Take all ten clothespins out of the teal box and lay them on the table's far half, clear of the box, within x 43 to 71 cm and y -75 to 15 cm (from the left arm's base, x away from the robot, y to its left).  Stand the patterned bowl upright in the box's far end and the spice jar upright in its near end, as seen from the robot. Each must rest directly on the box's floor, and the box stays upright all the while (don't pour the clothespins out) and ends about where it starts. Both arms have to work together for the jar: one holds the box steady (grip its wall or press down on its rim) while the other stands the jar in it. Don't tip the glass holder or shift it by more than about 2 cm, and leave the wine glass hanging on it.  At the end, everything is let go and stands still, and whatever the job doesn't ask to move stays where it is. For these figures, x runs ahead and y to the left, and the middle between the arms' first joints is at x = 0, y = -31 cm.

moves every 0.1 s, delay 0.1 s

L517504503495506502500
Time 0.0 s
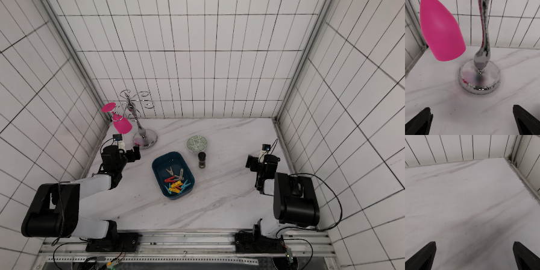C549 R574699387507545589599506489093 L407684394495537593600497507093

L534508506490513504500
L561513504481522507500
L577515501476529511500
L586518486471534514472
L585524471468536516472
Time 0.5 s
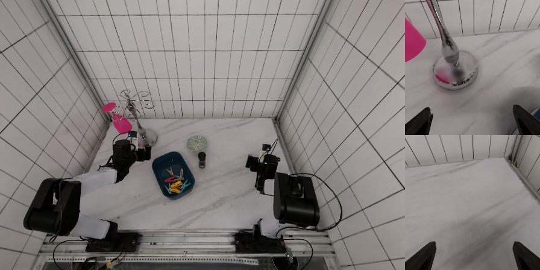C549 R574699387507545589599506489093 L429686395514554583598504481080

L575526452466535519460
L567524441465535520474
L558519428466536522478
L552513421466537523491
L538510418468535522495
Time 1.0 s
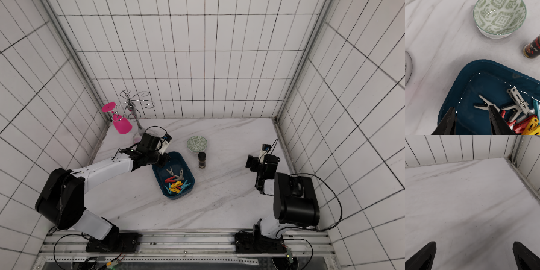C549 R574699387507545589599506489093 L460690377530583547577509436032

L527507420470532521500
L510508435475524518500
L502507451480517515500
L496505470487510510500
L495502482492505506500
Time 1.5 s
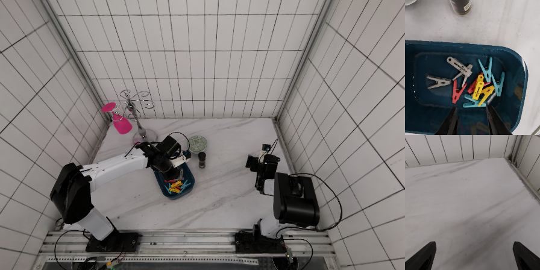C549 R574699387507545589599506489093 L468692356521597515553502415032

L497499489495503503500
L500498493497503501500
L501497495498503500500
L502497496498503500500
L502497497
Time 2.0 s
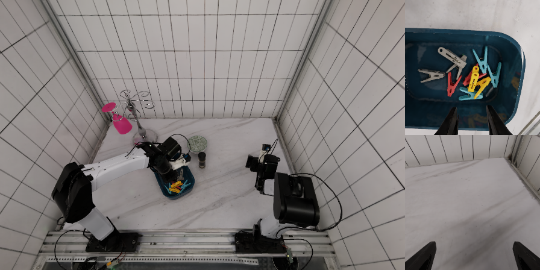C549 R574699387507545589599506489093 L467692354519598511551500414032

L502497498
hold
hold
hold
hold
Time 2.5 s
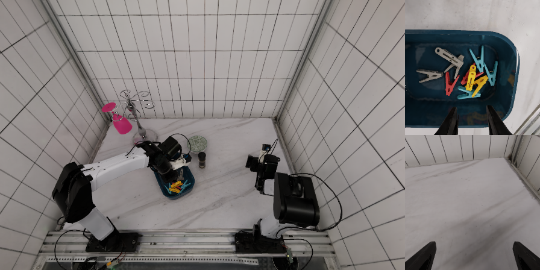C549 R574699387507545589599506489093 L467692353519598510550499414032

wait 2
L510509511504499496500
L519519520508500493500
L515536516507500494500
L507550507503500497500
L500549500500499499500
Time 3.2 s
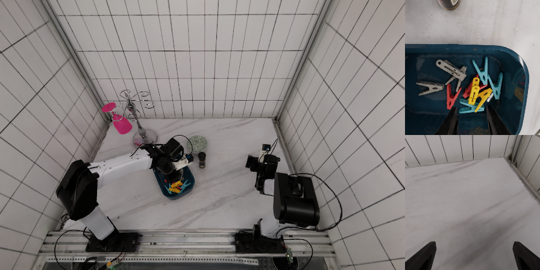C549 R574699387507545589599506489093 L470703355521597513550500413032

L499542500500499499500
L500528501501499499500
L500519501
L499511501
L499507500
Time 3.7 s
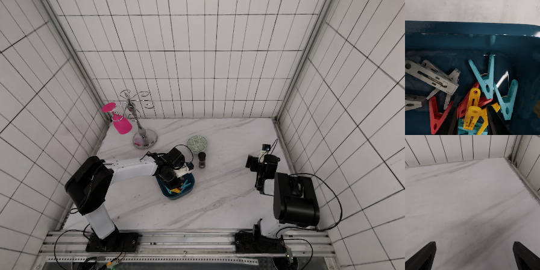C549 R574699387507545589599506489093 L470712355521597512550500413032

L498506500
L497506499
L497506498
L496506498
L497505498
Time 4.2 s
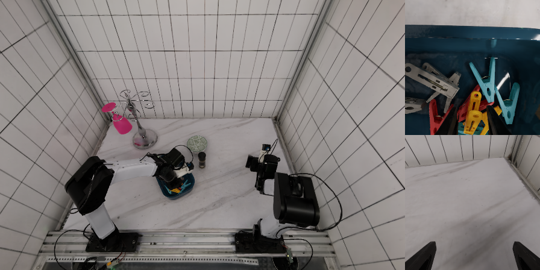C549 R574699387507545589599506489093 L469713355522597513550500413032

L498503500
hold
hold
hold
hold
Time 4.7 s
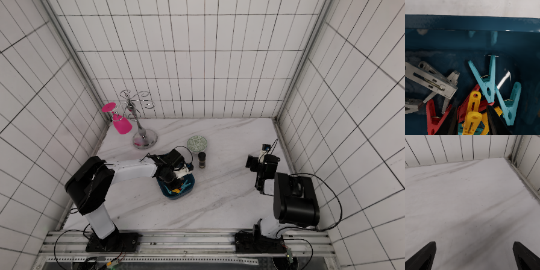C549 R574699387507545589599506489093 L469713355522597513550500413032

L498500500499500501477
L499500500499500501477
L499500499500500501488
hold
hold
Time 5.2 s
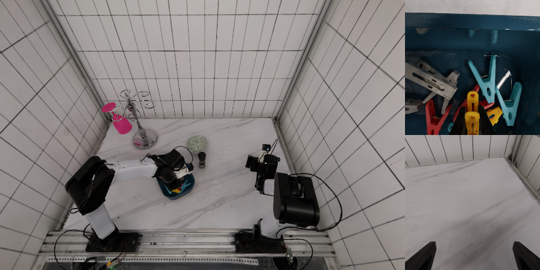C549 R574699387507545589599506489093 L469713355522597513550500413012

hold
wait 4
L502479504502500498489
L506458509505499495489
L507439527507494494489
L510424545511488492490
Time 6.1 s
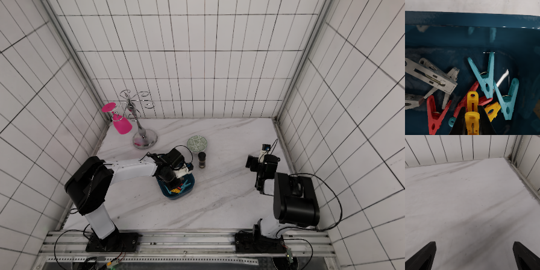C549 R574699387507545589599506489093 L471704358523596515552501415011

L514432572514482489490
L513448587515478487490
L510474594513477488490
L507491595512478489490
L503497596513479489490
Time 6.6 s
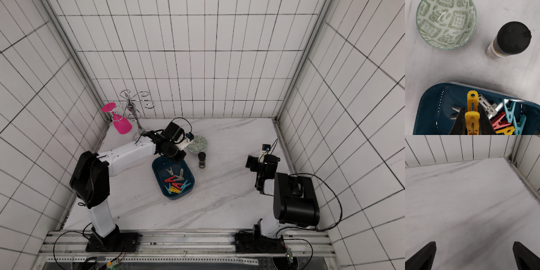C549 R574699387507545589599506489093 L475691387528590534571504430011

L501494600515479487490
L496495601517479487490
L491499601517479487490
L487516588514483489490
L486529578511486491490
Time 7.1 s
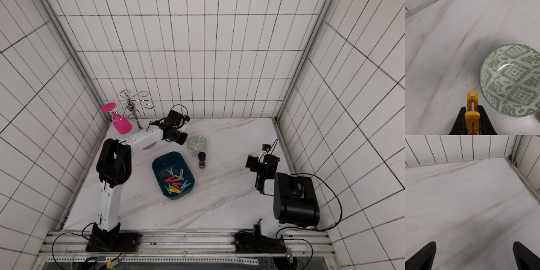C549 R574699387507545589599506489093 L472699424526582551588502453011

L486535560507489493490
L487535548506491495490
L493521532505495496490
L498509523506497497490
L502496518507499497514
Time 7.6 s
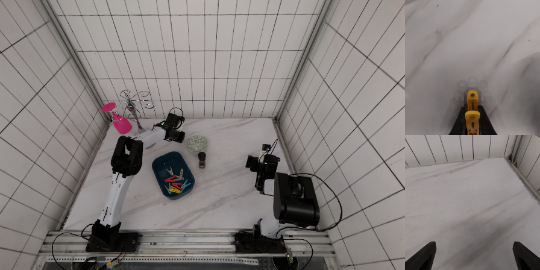C549 R574699387507545589599506489093 L467714435523582553592500461011

L502497514505499498513
L501496513505499498511
L501494513505499498500
L501493512505500498500
L501493512505500498500
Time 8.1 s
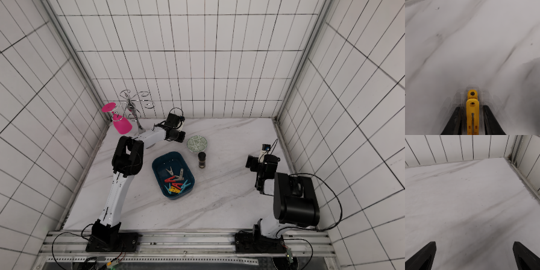C549 R574699387507545589599506489093 L467715435523581553592499461024

L501493511505500498500
L500495509504500499500
L500497505
L501499503
L501500500
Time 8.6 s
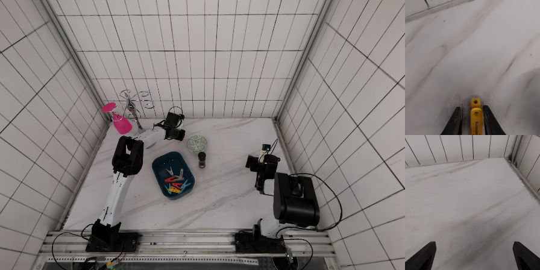C549 R574699387507545589599506489093 L468713438524579557592499462024

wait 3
L501484501502500499500
L502467503505500498500
L505464494503499497500
L508460484501498497500
L510451459493488493500
L510447437485479490500
L509451418480471489505
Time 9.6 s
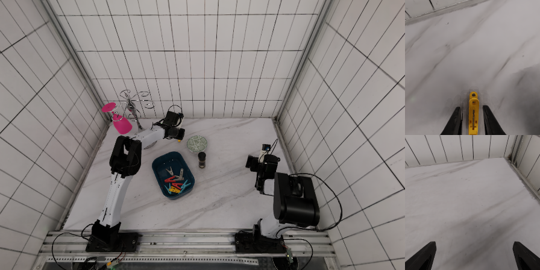C549 R574699387507545589599506489093 L469704429522581554596492472024

L505460409477466490505
L492473409476461493508
L481482413476458495505
L471489412477457499500
L466491407477457503500
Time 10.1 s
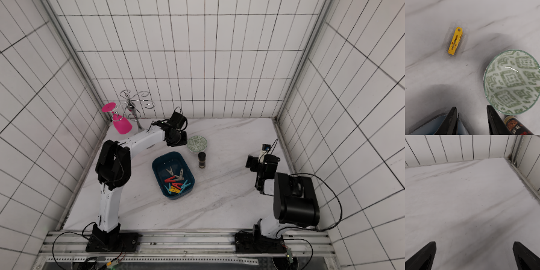C549 R574699387507545589599506489093 L470694402512591540598482512033

L466492412481461506500
L466493419484465508500
L470498439487473509500
L472501455490479509500
L479500471494487508500
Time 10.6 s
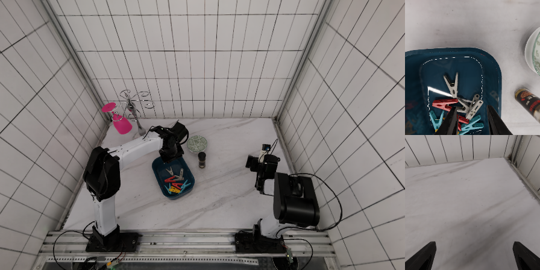C549 R574699387507545589599506489093 L463694378494597523586493550033

L483498478496492507500
L487495482497496506500
L488494484498497505500
L489494485498498505500
L489494486498499504500
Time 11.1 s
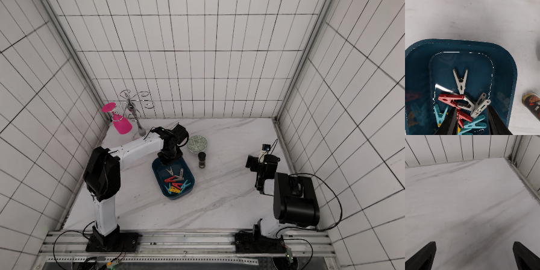C549 R574699387507545589599506489093 L461695376491597522584496555033

L491494487498499504500
L493494491
L496496496
L498499498
hold
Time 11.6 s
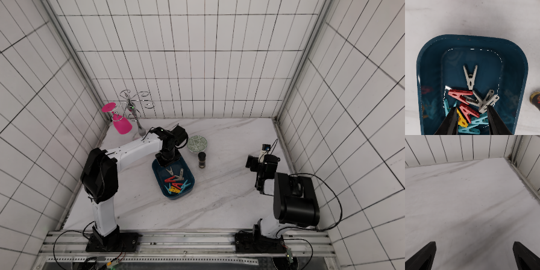C549 R574699387507545589599506489093 L459693374487597520583499555033

hold
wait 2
L504513508503501497500
L508526515507501495500
L506542513505500497500
L505550510504500498500
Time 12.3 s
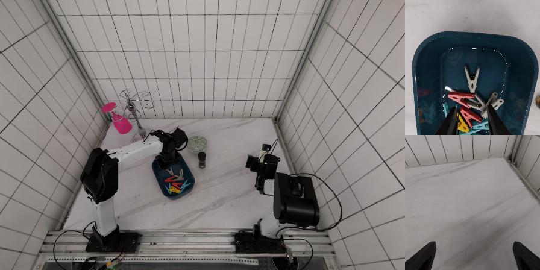C549 R574699387507545589599506489093 L458699373488597521583498555033

L504548508502501499500
L501549505500500501500
L500539505
L501529505499500501500
L501519506
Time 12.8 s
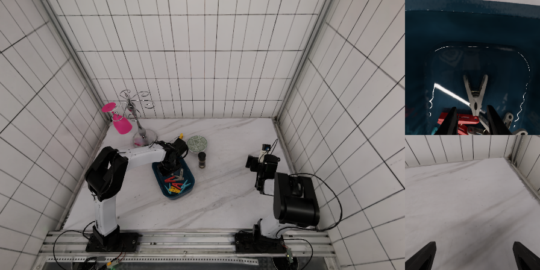C549 R574699387507545589599506489093 L458713372488597521583498555033

L501514505
L500512504
L500511503
L500511503
L500511503
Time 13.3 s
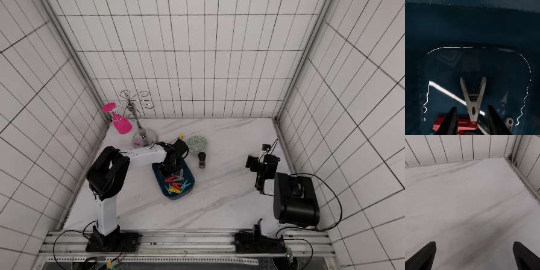C549 R574699387507545589599506489093 L458714373488597522583498555033

L500510502
L501505502
L501500503
L501498503
L500498502
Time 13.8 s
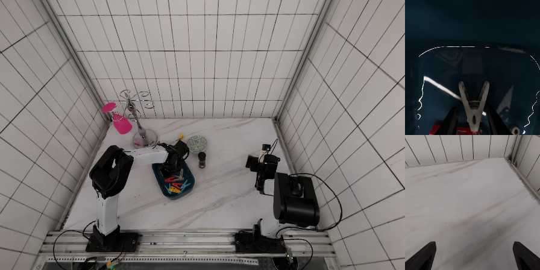C549 R574699387507545589599506489093 L458716373487597520584500555033

L500498502
L500499502
hold
hold
hold
hold
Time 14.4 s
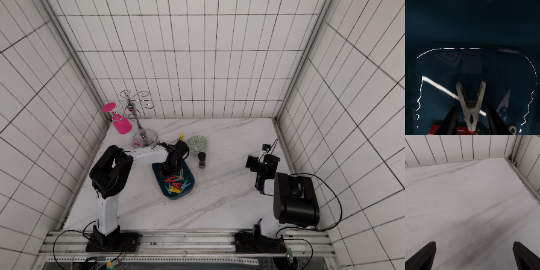C549 R574699387507545589599506489093 L459716374487597521584499555033

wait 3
L500500499500500500477
L500500499500500500477
L500500499500500500487
L500500499500500500492
L500500499500500500493
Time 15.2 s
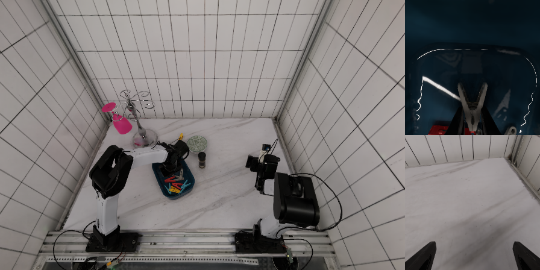C549 R574699387507545589599506489093 L459716374487597521584499555018

L500500499500500500493
L503482504503501497483
L506464509506501495490
L511441517507511493490
L515419525508521491490
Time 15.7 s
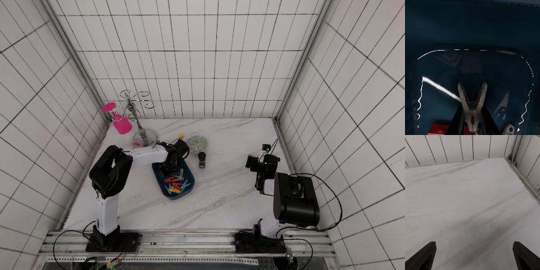C549 R574699387507545589599506489093 L460709377491596525586495551018

L519419543510538493490
L520431554511552496490
L517457566514557502490
L514479575516557506490
L508510575514551509490
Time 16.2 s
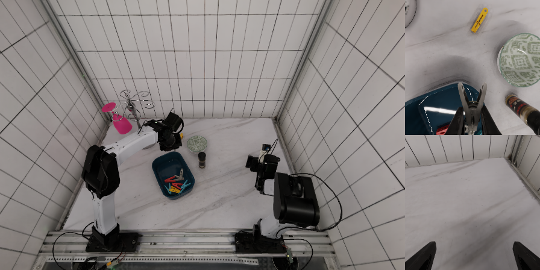C549 R574699387507545589599506489093 L465686400510591540599487505018

L504525574513545509490
L498544557507535509490
L496556544503526508490
L499555524499518506490
L504549512497513503490
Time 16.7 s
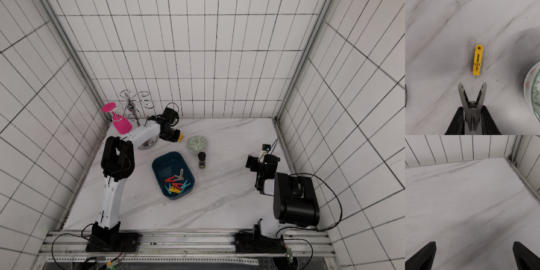C549 R574699387507545589599506489093 L459708421511592537595501469018

L508529507498508499490
L510513507500505497490
L510500509503503495518
L509500506502503495518
L509500505502503495516
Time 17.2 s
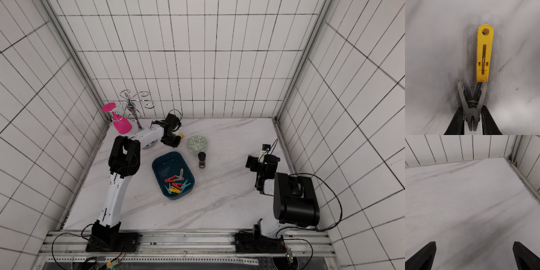C549 R574699387507545589599506489093 L459716421510594533593503464034

L508501504501502496500
L508501504501502496500
L507501504501502496500
L506500504501502496500
L505499503501501497500
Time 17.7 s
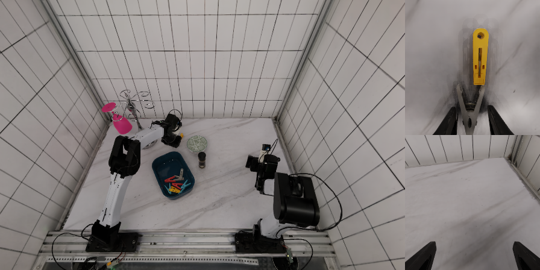C549 R574699387507545589599506489093 L460717421513593533592501462034

L503499502
L501499501
hold
hold
hold
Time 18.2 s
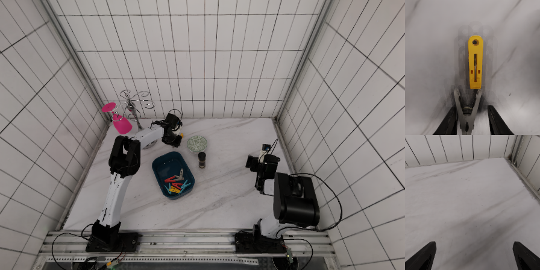C549 R574699387507545589599506489093 L461716422515593534592500462034

L501484502503500499500
L501468505506500498500
L506462495505498499500
L510455485505497500500
L519445462504493499500
L528440441503489499500
L533443429502487498495
L531448428503485496495
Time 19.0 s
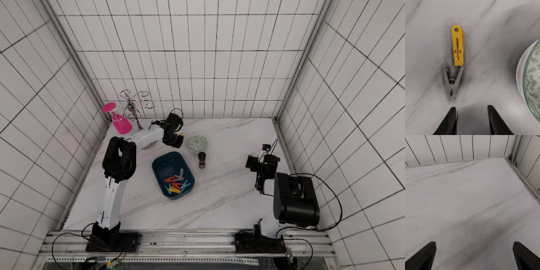C549 R574699387507545589599506489093 L471701405515592537594498466032

L517461424502482497494
L505472419500479499500
L496481424500479501500
L492485430501480502500
L487491450501483502500
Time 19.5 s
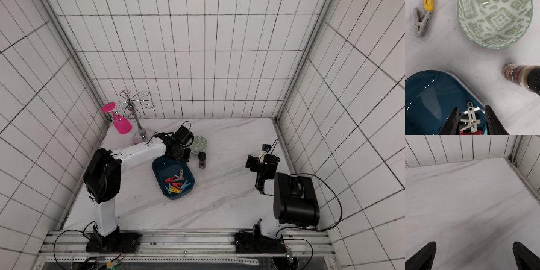C549 R574699387507545589599506489093 L476694377511592537598497480027

L484496466501486503500
L486496483502489503500
L487495491503492503500
L490492495503495502500
L491491495503497502500
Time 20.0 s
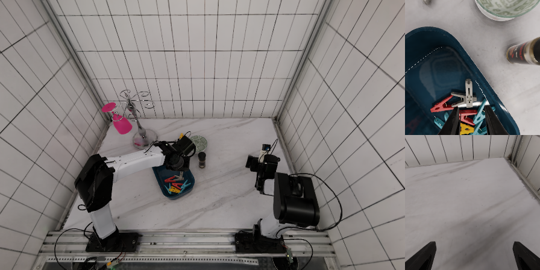C549 R574699387507545589599506489093 L474695370505593537600498490027

L492491494503498502500
L492491495503498502500
L494491495502498502500
L496494497
L497498498
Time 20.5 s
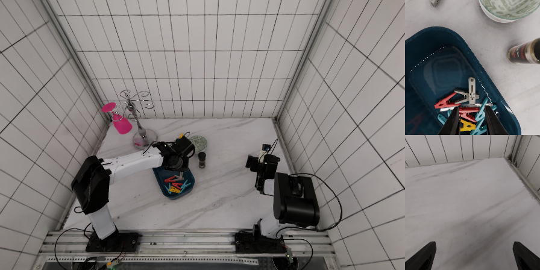C549 R574699387507545589599506489093 L472693369503592539600500493027

hold
hold
hold
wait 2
L504510498495492497504
L507521495489483495500
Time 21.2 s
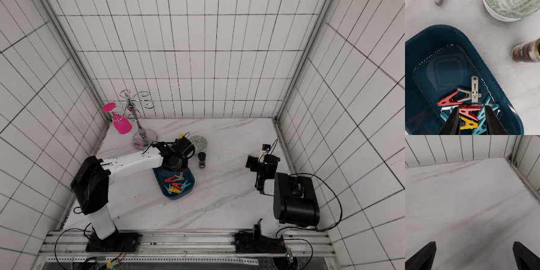C549 R574699387507545589599506489093 L472693369502592539600500496029

L509535500487480495500
L511547504487482496500
L505552500489488499500
L501548497491493499500
L499535497494496499500
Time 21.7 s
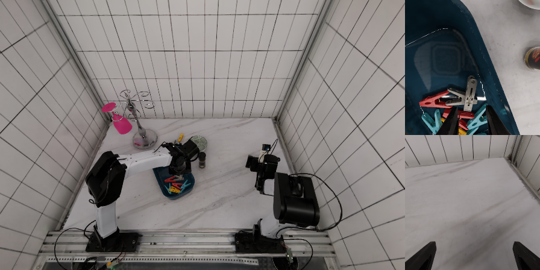C549 R574699387507545589599506489093 L474705368497596529599499512031

L498530496495497500500
L498524498496498500500
L498520499496498500500
L498517498496499500500
L498517498496499500500
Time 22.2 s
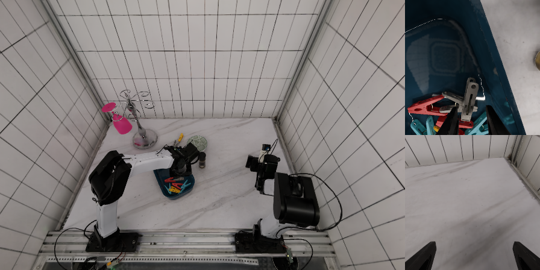C549 R574699387507545589599506489093 L474709368497596529599499514031

L497517498495499501500
L497517497495499501500
L496514497496499501500
L498508498
L499502500
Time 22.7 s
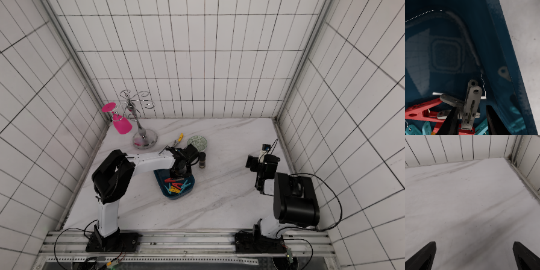C549 R574699387507545589599506489093 L473713367496597525599500515031

hold
hold
hold
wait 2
L500500500500500500478
L500500500500500500478
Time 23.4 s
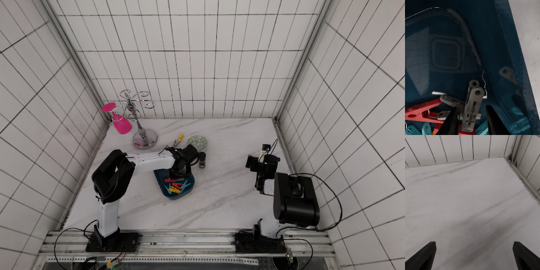C549 R574699387507545589599506489093 L473713367497597525599500515021

L500500500500500500488
hold
hold
hold
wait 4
L503480503502500498489
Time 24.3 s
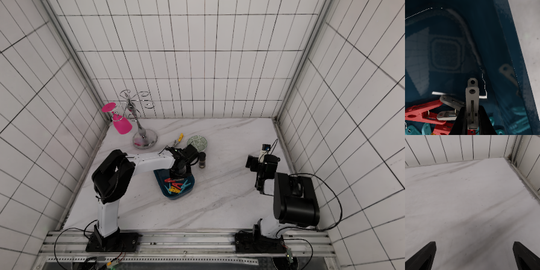C549 R574699387507545589599506489093 L473713367497597525599500515012

L507459506504500495489
L504435508505502495490
L501416508505503495490
L498421529508505493490
L496438548511507493490
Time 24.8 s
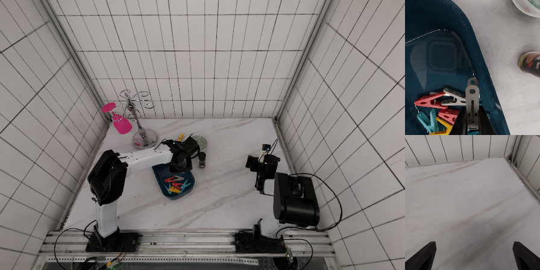C549 R574699387507545589599506489093 L476692375504595532599491514011

L493467570514509493490
L495485582516511494490
L502498590519514495490
L508500594523517496490
L512495595528520497490
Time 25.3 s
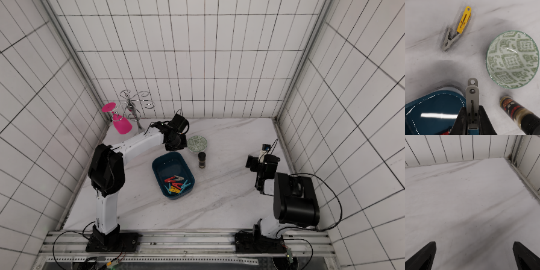C549 R574699387507545589599506489093 L471692403511589543599484507011

L514488598532522497490
L515484599537524500490
L515484600540525502490
L513501589537524505490
L510516579533522507490
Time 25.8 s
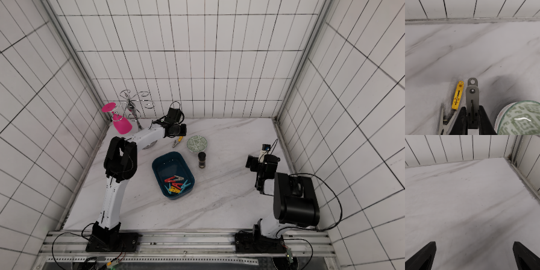C549 R574699387507545589599506489093 L471698437523572566597487479011

L510529557524518507490
L510533541518514506490
L512517525513510504490
L511504515510507502490
L508504506505505502514
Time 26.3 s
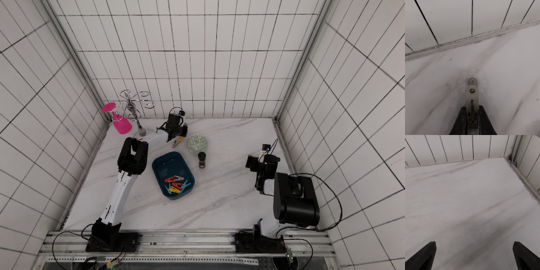C549 R574699387507545589599506489093 L472713452529561574594498465012

L506505503503504501513
L506505502502504501511
L506502502502503501500
L506496503503503500500
L506491504504503500500
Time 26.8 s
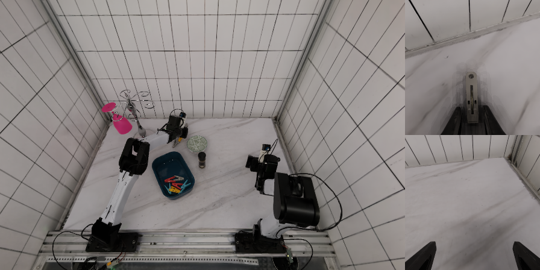C549 R574699387507545589599506489093 L472716452528563572593500464023

L506491504504502499500
L505491504504502499500
L505492504503501499500
L504494503
L502496502
